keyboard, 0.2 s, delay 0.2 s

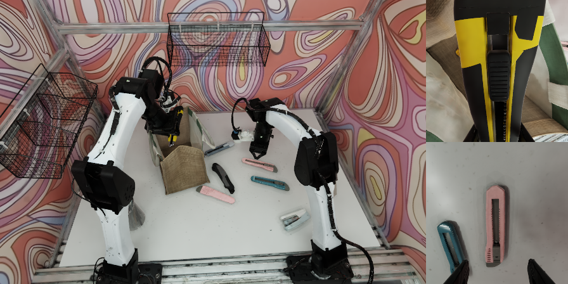R 188 740 539, 1 100 -2, 30 1 95, 58. L -141 579 505, 30 93 20, 95 -26 -19, 34. Camera 827, 0 78 62, 100 0 0

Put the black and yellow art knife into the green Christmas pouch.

L> d6 f18 w2 k2 q1 j1 x10
